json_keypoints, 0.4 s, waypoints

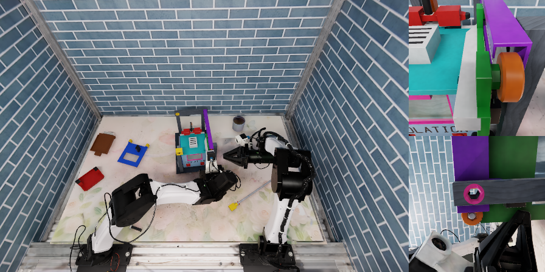R 338 -169 169, 7 99 -8, -1 -7 -100, 12. L 345 -97 115, 96 10 -27, 11 -99 -1, 6. Camera -120 -86 875, 63 1 -78, 0 -100 -2
{"right": {"points": [329.6, -288.3, 177.7, 338.7, -167.8, 184.6, 338.3, -170.2, 152.6]}, "left": {"points": [230.2, -109.2, 147.1, 346.6, -109.6, 115.0, 343.8, -83.7, 115.2]}}

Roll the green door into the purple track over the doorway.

{"right": {"points": [329.8, -288.3, 177.4, 338.8, -167.8, 184.3, 338.4, -170.2, 152.5]}, "left": {"points": [233.6, -111.6, 144.5, 350.0, -107.1, 114.1, 347.5, -87.2, 114.1]}}
